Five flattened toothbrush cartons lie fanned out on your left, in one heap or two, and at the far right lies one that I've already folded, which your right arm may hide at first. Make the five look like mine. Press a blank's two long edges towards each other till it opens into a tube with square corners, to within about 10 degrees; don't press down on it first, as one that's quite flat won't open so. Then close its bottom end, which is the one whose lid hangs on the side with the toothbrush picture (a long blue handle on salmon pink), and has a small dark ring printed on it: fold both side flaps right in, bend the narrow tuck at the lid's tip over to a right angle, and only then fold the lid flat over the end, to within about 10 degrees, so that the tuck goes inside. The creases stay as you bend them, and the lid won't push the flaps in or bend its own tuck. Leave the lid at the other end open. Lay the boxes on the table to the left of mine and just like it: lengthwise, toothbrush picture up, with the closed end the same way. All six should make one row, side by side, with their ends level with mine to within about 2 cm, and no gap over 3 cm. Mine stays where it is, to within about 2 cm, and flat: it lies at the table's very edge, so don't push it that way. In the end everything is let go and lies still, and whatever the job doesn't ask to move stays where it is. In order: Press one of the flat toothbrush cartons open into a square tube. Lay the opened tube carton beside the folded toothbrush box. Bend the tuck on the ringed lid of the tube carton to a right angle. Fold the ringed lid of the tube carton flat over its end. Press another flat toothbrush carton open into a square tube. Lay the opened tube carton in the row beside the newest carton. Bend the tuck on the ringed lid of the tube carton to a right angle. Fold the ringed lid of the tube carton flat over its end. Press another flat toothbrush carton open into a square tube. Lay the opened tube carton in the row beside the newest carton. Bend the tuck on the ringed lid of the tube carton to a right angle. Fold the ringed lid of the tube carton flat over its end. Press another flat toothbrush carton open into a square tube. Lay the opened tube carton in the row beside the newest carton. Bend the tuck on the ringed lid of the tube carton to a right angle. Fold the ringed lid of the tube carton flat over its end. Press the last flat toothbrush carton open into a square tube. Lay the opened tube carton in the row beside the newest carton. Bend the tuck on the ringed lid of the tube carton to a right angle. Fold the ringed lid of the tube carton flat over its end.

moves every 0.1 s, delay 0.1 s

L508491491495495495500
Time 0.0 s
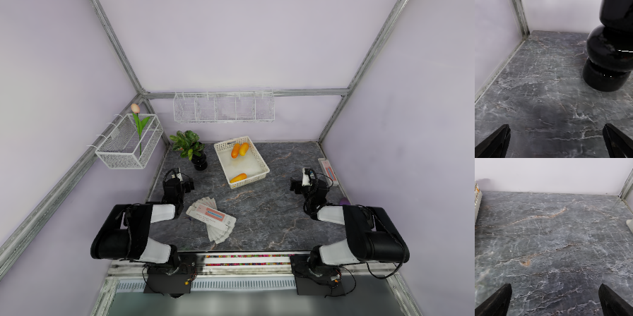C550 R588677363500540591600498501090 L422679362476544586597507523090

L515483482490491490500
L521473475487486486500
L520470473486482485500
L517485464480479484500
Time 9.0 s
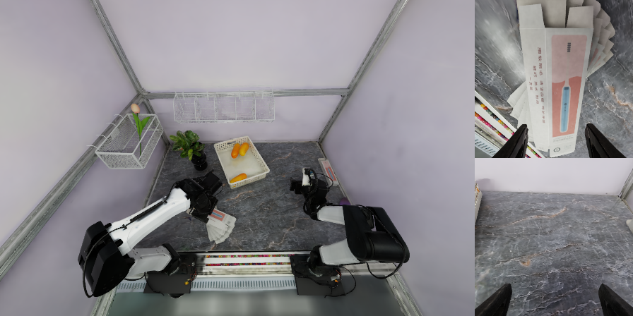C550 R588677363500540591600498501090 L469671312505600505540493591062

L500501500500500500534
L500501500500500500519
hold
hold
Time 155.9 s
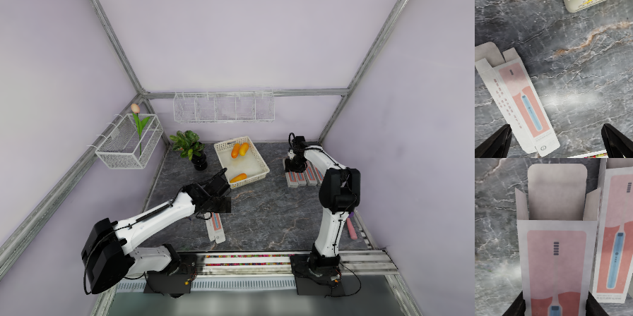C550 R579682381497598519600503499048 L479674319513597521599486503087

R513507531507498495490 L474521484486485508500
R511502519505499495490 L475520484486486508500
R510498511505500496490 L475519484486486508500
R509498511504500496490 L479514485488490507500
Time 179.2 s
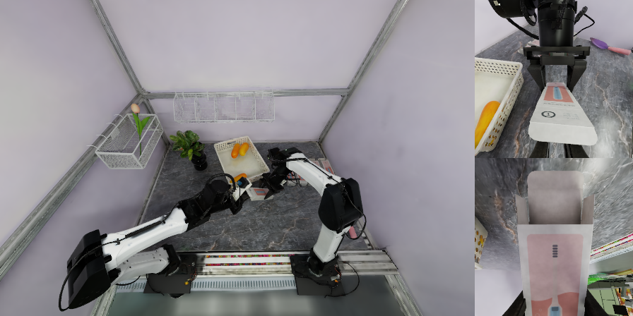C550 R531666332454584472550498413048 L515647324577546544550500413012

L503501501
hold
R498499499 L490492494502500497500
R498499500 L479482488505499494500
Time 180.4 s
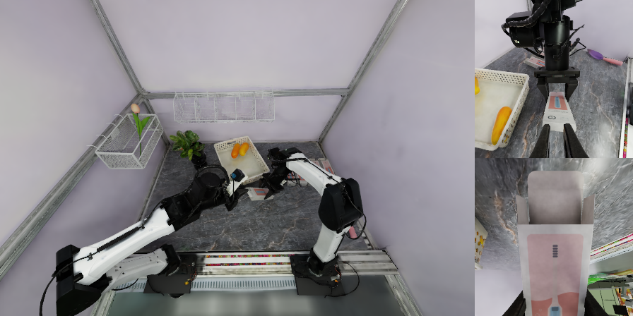C550 R531665332453584471550498413047 L510632321576548544550500414012

L503511499493501511500
L503508499495501510500
L501507498497501507500
L498507496498501505500
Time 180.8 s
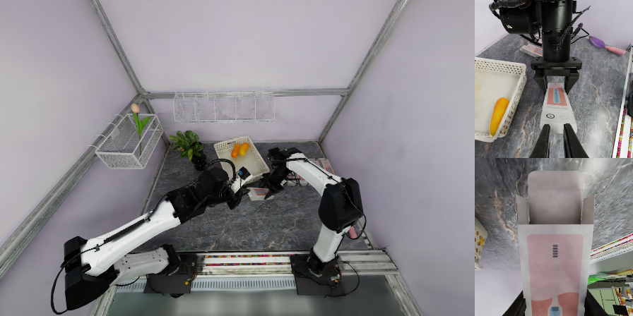C550 R531665332453584471550498413047 L512633322572555541550499413012

L497506496499501503500
L498503497
L499502498
hold
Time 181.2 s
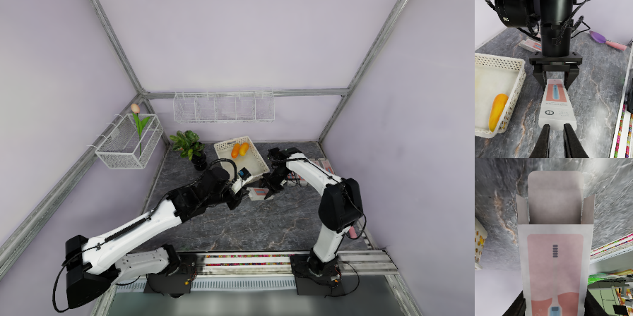C550 R531665332453584471550498413047 L511634321571557540550499413012

hold
hold
hold
hold
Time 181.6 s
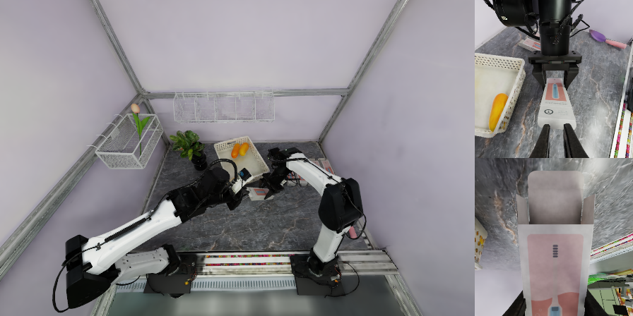C550 R531665332453584471550498413047 L511635321571558540549500413012

L501504501499500501500
L503507501
L504510502498500503500
L504512503498500503500
L504513503498500503500
L504510503498500503500
L504510503498500503500
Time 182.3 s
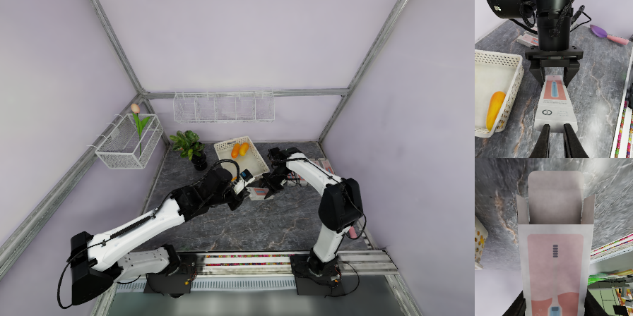C550 R531665332454584472550498413047 L512637321570560539549499413012

L504509503
L502508502
L501505502
L501502501
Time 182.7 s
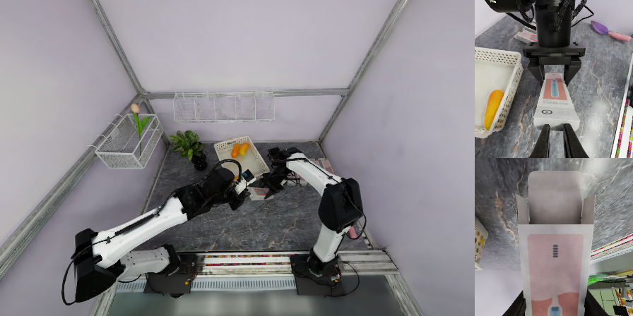C550 R531665332453584472550498413047 L513639322569562538549499413012

L501502501
L501501502
L501501501
hold
hold
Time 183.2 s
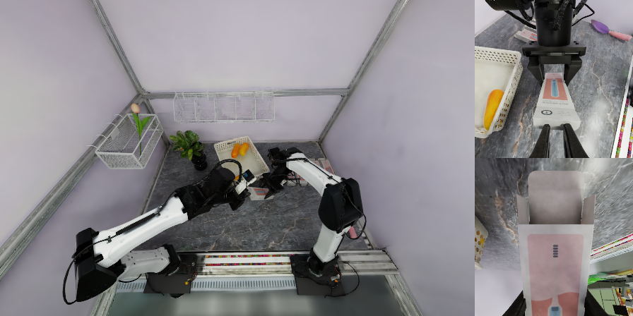C550 R531665332453584471550498413047 L513640322568563538549499413012

hold
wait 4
L494494498501499497508
L489486495503499495508
L500476499504500494506
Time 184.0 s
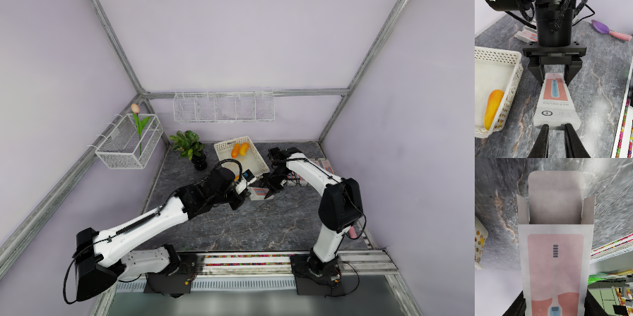C550 R531665332453584471550498413047 L513639322569562538549499413018

L512468505505501493500
L520481510502501497500
L523496511500501500500
L519515510497501504500
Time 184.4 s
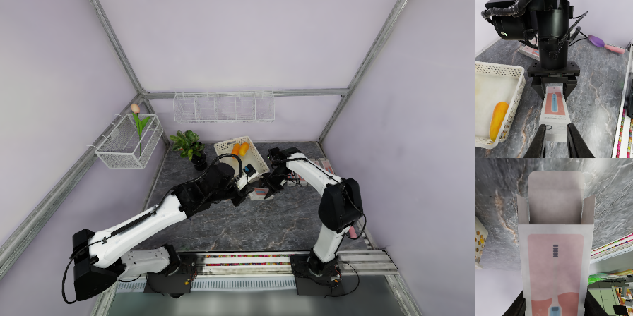C550 R531665332453584471550498413047 L517631324572557540548500412019

L518522509496500505500
L511516506497500503500
L504509502
L493507498499499501500
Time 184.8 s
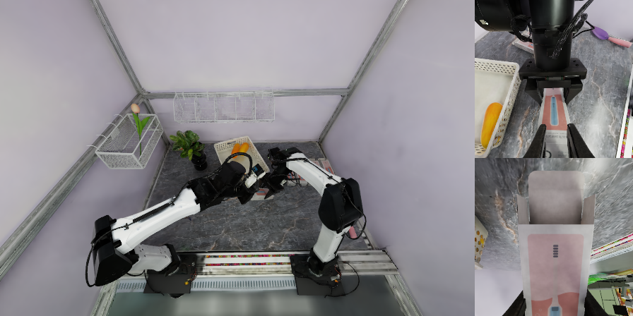C550 R531665332453584471550498413047 L521638326569563537548499412019

L488509495
L486511494
L484512494498499501500
L486509496499499501500
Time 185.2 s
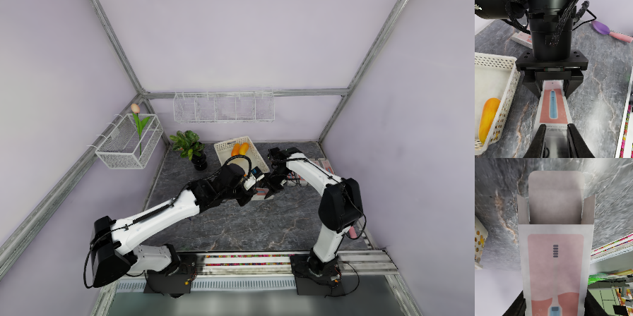C550 R531665332453584471550498413047 L519641325567565536548499412019

L488508496
L488509496499499501500
L489508497
L492508500499499501500
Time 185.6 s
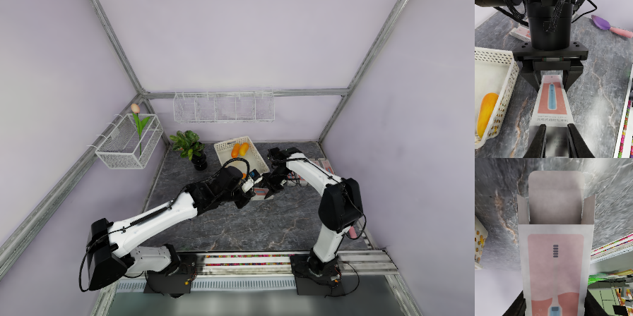C550 R531665332453584471550498413047 L518643323567566535548499412019

L494509501499499501500
L496510502498499502500
L496510502
L496510502
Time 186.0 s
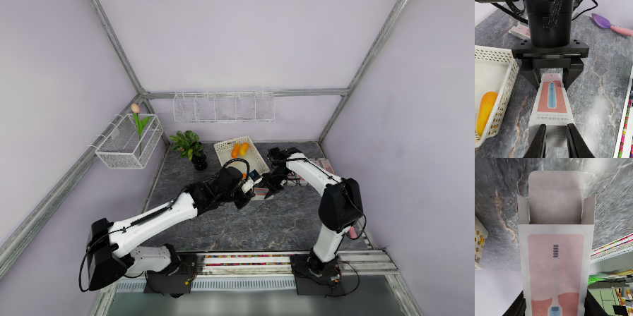C550 R531665332453584471550498413047 L518644323566566535548499412019

L496509502
L495508501
L495508501
L495508501
L496508501
L497507500
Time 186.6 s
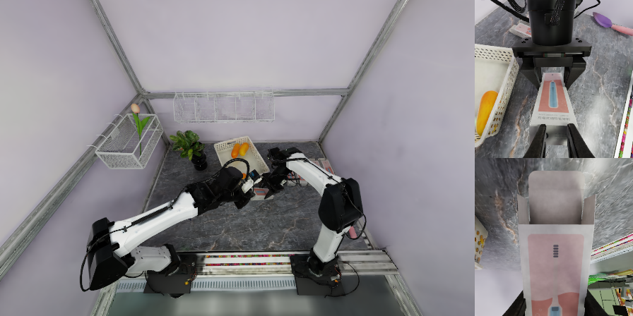C550 R531665332454584471550498413047 L517644324566567535548498412019

L498505499
L499504499
L499503499
hold
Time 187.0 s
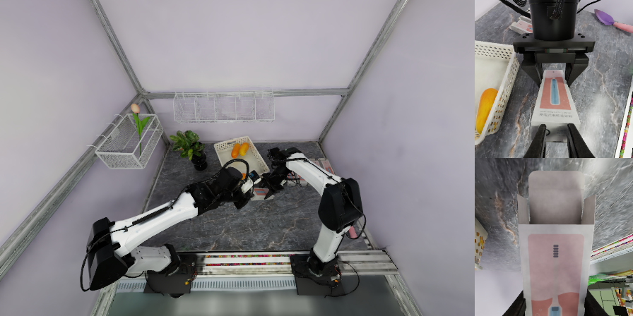C550 R531666332454584471550498413047 L517646324565567535549498413019

hold
hold
hold
L491491496502499497540
L482482492504498495540
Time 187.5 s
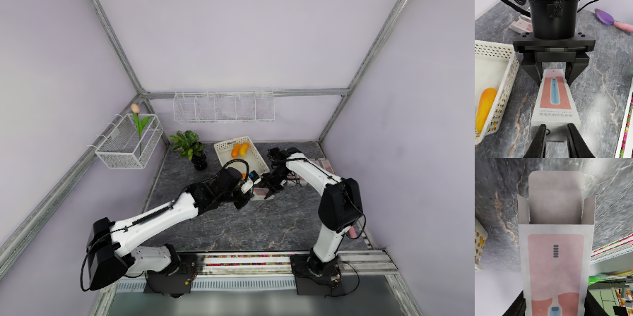C550 R531666332454584472549498413047 L516646323566567534548497412038

R514498504504494498490 L477482492504498496540
R529498509508488494490 L479479494504498496531
R528500509508489494490 L488485497503499497521
R537503511509487491490 L488493495502499500507
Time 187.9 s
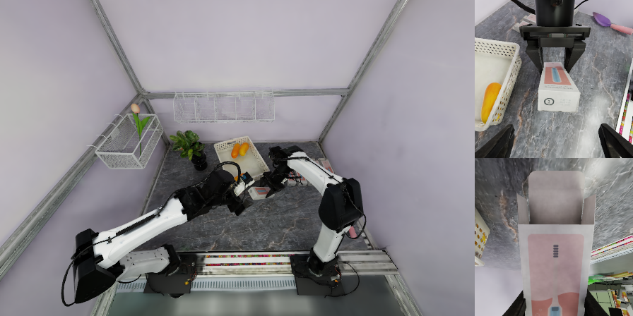C550 R535663335455585474554503416047 L510643321567565537550498413087

R542506510510484489490 L487496493
R534505508509486490490 L488494494
R539505510510484489490 L487491494502500500500
R542505511511482488490 L486491494
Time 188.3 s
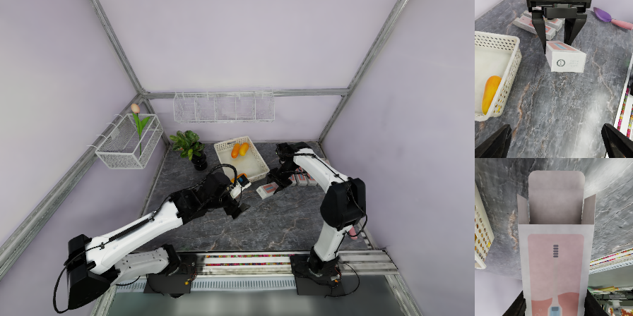C550 R545663338464590477565507424047 L506644318566566536550498413087

R534504509509485490490 L488493495
R539504513510485489490 L487494493
R542504514511482488490 L486494492502501500500
R534503512510485490490 L489494493
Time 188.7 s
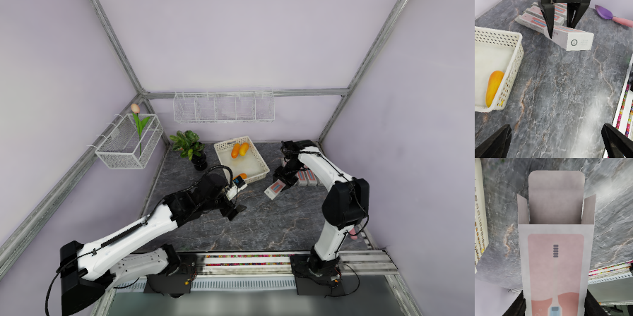C550 R553663341471594482574510433047 L502644317564567537551498414087

R538505517511484489490 L488492492501501500500
R539507521512482489490 L487493492
R531506519510485490490 L489494493
R532509528512485489490 L488495491501502500500
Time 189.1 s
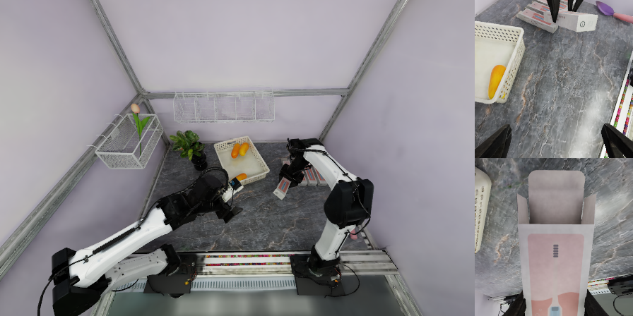C550 R563664346479597488583511446047 L498644315563568537551499414087

R531512534513483488490 L487495490501503501500
R530516543516480487490 L484496489
R528519549517479487490 L483495488501502501500
R521515538514485489490 L488495490
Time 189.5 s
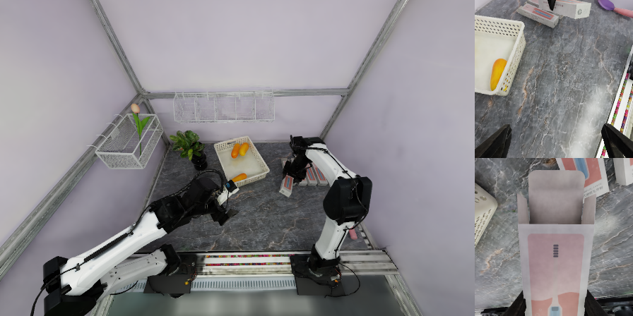C550 R568667354486599495591510460047 L494645312563569536551499414087

R515515541514485489490 L489495490
R511516544516484488490 L487497490500502501500
R509514538513487490490 L489497492
R507516541514486489490 L488495491
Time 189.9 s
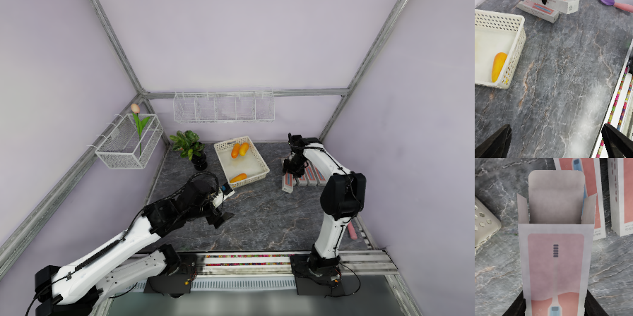C550 R570673364493600505596508475047 L490645310561570536551499414087

R502516545516484488490 L487496490501502501500
R501512539514487490490 L490497491
R500513539514487490490 L490496491
R502511539514488490490 L490497492500502500500
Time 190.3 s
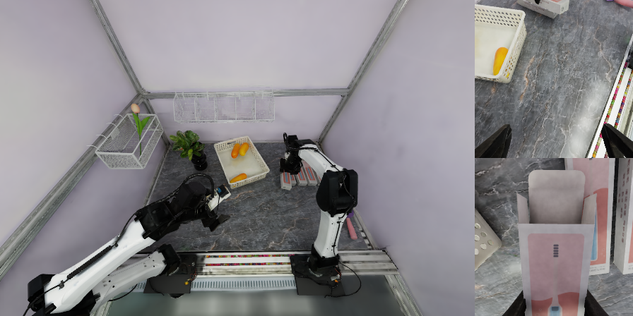C550 R569677371497599512599505487047 L487645308561571536551500414087

R502511540515488490490 L489497492
R502508532512491491490 L493495493
R502506529510494493490 L495496493501503500500
R503505526508496494490 L495496494
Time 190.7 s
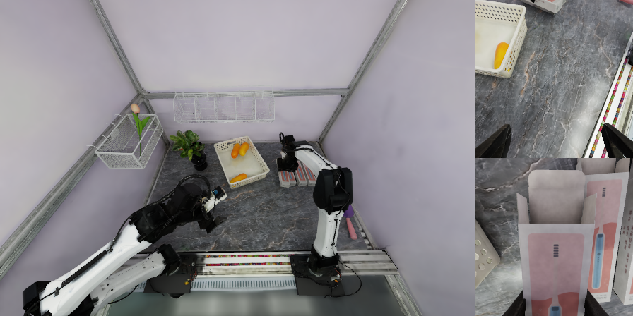C550 R568680379499598520600501497047 L484645306560572535551499414087

R503506526506498495490 L495496494
R502506523506498495490 L495495495
R502505521505499495490 L496495495
R502505518505499495490 L497495495
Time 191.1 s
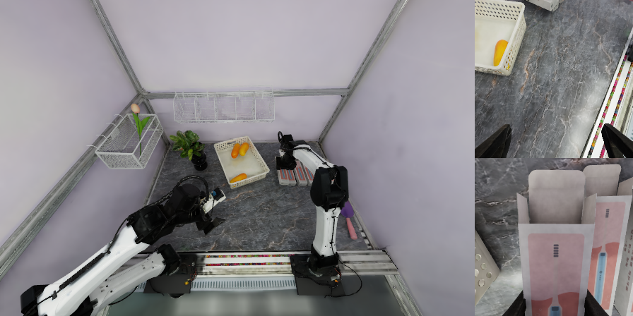C550 R567682383500598521600501498047 L482645306560572535551500414087

R502504519505499496490 L497495495
R502505517504499496490 L497495495
R502504516504499496490 L498495496
R503503513504500496490 L499495497
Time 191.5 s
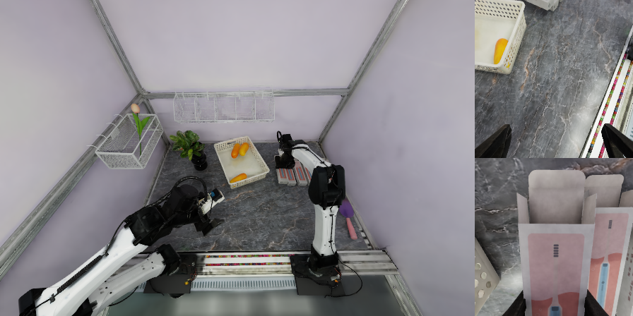C550 R567683385500598522600501499047 L481646305560572535551500414088

R503502509503500496490 L500495497
R503501509503500496490 L500495498
R503501509504500496490 L500495498
R504502508503500496490 L501495498
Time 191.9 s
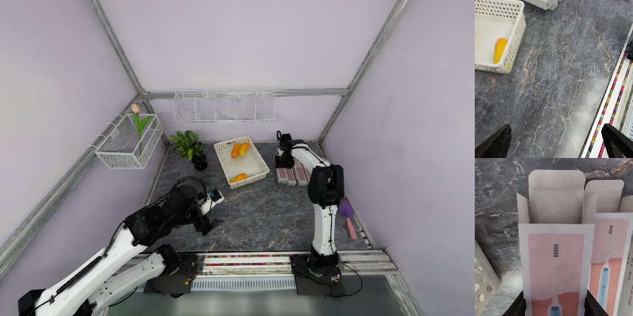C550 R567683386501597523600500499047 L481645304560572535550500413088

R503502506503500496490 L501496498
R502503505502500497490 L501497499
R501502503 L501497500
R501502501 L501497500
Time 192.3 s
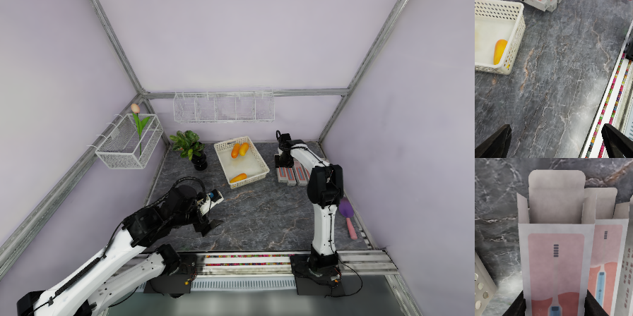C550 R567683388503597525600497499047 L481645304561572534549500413088

L501497500
L501497500
R500502498 L501497500
R500502498 L500497501
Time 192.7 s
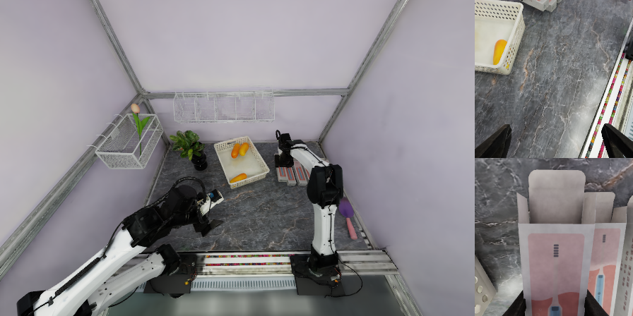C550 R568683388504596526600497499047 L481645304561572534549500413088

R500502498 L500497501
R500502498 L500497501
R500502498 L501498500
R500502498
R500501498
hold
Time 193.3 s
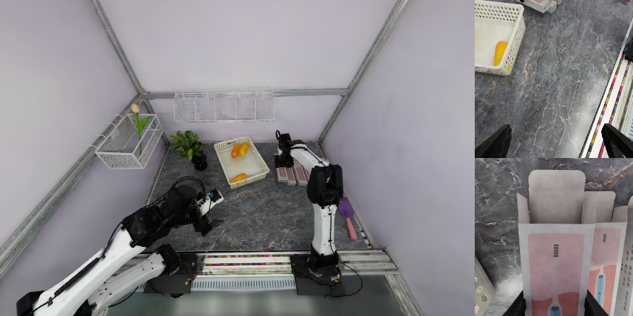C550 R568683388504597526600497499047 L481644304561571535549500413088

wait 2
R500508499498499500490
R499516499496498500490
R499522499495498500490
R499523500495499500490
R499517502497499500490
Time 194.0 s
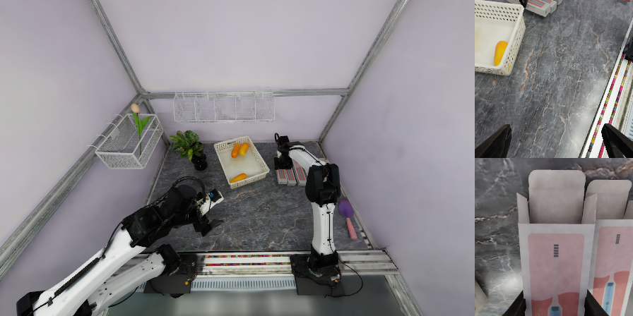C550 R568691387504598520600495500047 L481644304561571535549500413088

R498512504498500500490
R498504506
R498502506
R499502504
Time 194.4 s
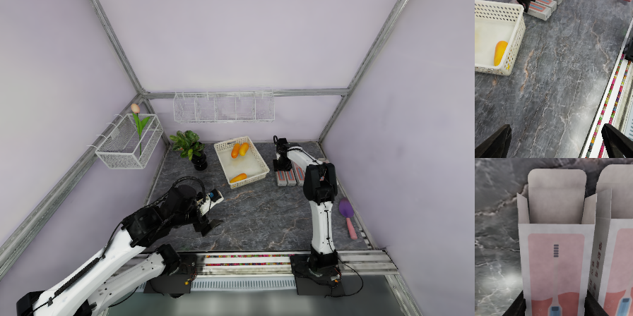C550 R568693387505598517600495501047 L481644304561571535549500413088

R499502505
R499502505
R499502504
R499502502500500501514
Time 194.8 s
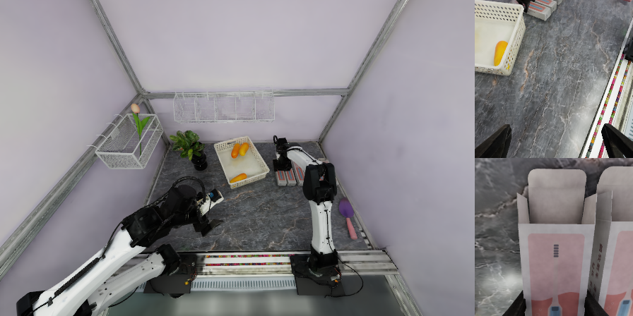C550 R568693387505598517600495501047 L481644304561571535549500413088

R499502501500500501509
R499501501500500501505
R500494502
R500494502
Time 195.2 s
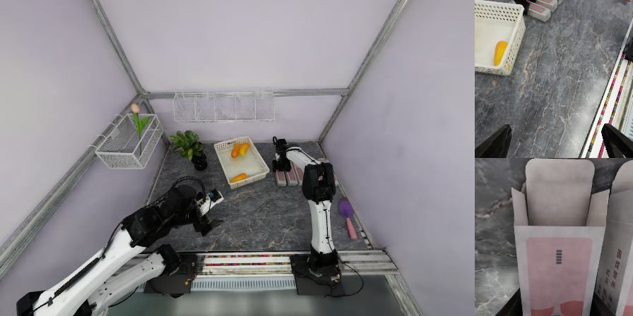C550 R567695387504599516600495501056 L481644304561571535549500413088

R500494502
R500494502
R500488502503500500500
R500482502504500500500
R500471502506500501500
R500460502509500501500
R500452502511500501500
R501450501511500501500
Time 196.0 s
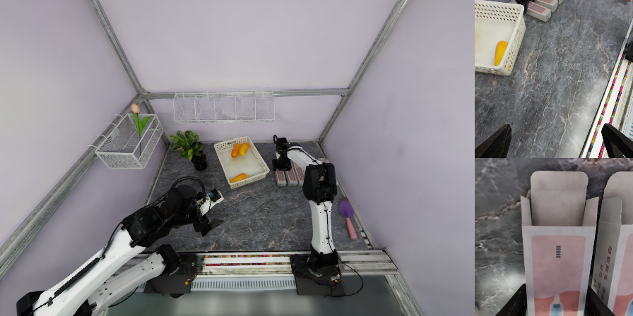C550 R567689388503598521600496500056 L481644304561571535549500413088

R505447492510501501500
R510446483509502501500
R519455472507504501534
R525465467505507501534
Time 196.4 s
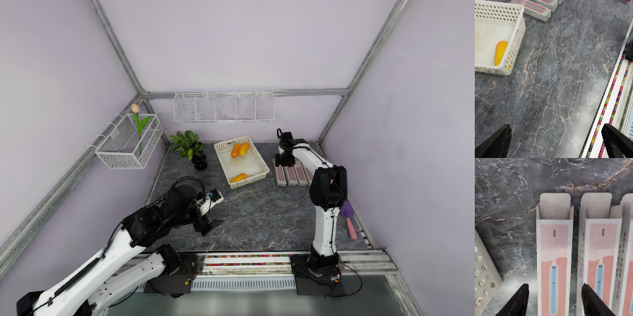C550 R568675385502595530600498500072 L481644304561571535549500413088

R526479472503507501517
R526486474502508501500
R523489475502508501500
R521488474502508501500
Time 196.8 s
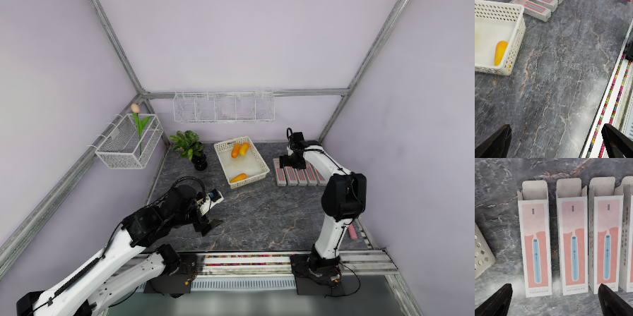C550 R577671376504595530600498493089 L481644304561571535549500413088

R515486483503506501500
R513486487503505501500
R511489487502505501500
R512492484501505501500
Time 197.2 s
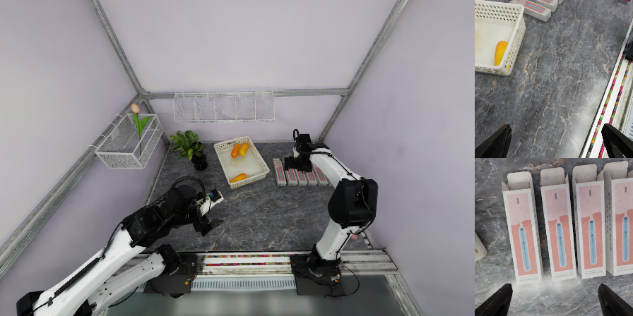C550 R581668372504595531599499489089 L481644304561571535549500413088

R512491485502505501500
R510491486502504501500
R508492488502504501500
R507492489502504500500
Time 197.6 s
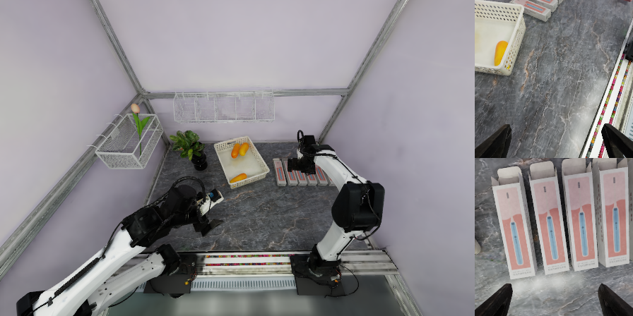C550 R584667369505595531599499486089 L481644304561571535549500413088

R508493489502504500500
R508493489502504500500
R507493491502504501500
R505493494502503501500
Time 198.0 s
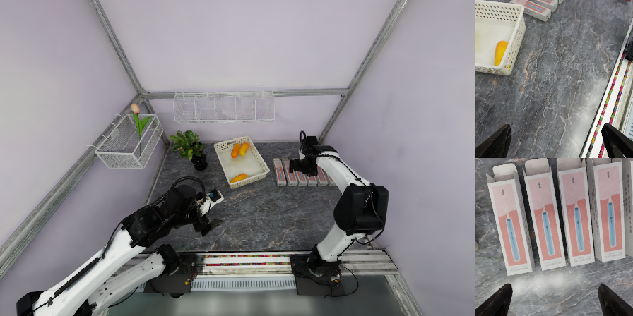C550 R586666367506595531599499484089 L481644304561571535549500413088

R503494495
R502495495
R502495495
R502495495
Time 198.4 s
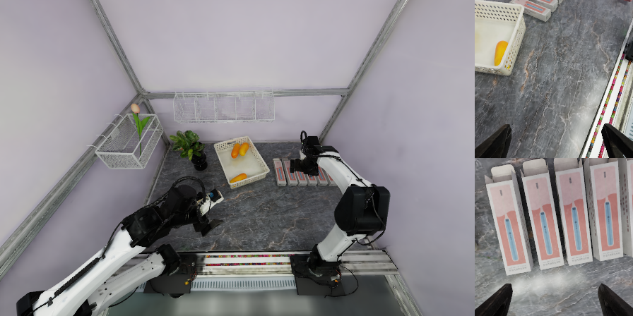C550 R586666366506595531599499484089 L481644304561571535549500413088

R502495496
R501497498
hold
hold
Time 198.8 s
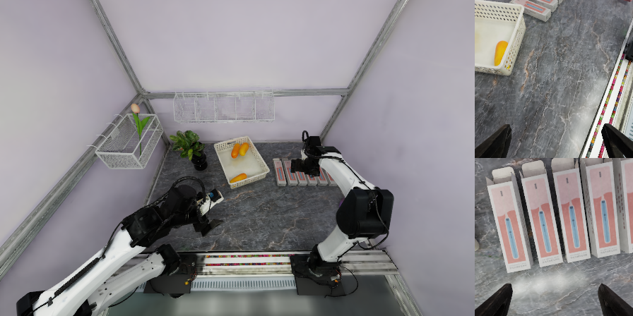C550 R586664365506595532598500482089 L481644304561571535549500413088

hold
hold
hold
hold
